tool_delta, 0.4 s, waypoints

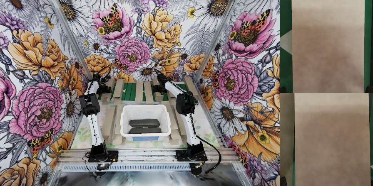R 158 787 729, -15 89 44, 99 14 5, 90. L -353 783 724, 15 90 40, 99 -14 -5, 94. Camera 853, -2 74 67, 100 3 0

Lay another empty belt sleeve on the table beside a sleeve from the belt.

R500500500500500500495 L502502504501500499494
